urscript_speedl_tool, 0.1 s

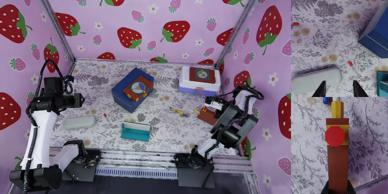R 407 795 410, -21 97 13, 51 0 86, 20. L -329 679 435, 13 80 59, 99 -13 -5, 37. Camera 911, 1 83 56, 100 -1 0

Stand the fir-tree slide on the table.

speedl(in_tool([-0.003, -0.006, 0.023, 0.00, 0.00, 0.00]), a=5) # right
rq_move(255) # right
speedl(in_tool([0.000, 0.000, 0.000, 0.00, 0.00, 0.00]), a=5) # left
rq_move(150) # left
